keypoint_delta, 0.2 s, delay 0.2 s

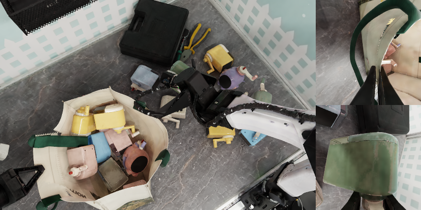R 115 730 353, -3 68 74, 34 -68 64, 32. L -287 633 65, 53 62 58, 67 -73 16, 3. Camera 820, 0 94 35, 100 0 0

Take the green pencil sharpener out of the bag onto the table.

R497524502516486517510497499 L500500500497503499503497501
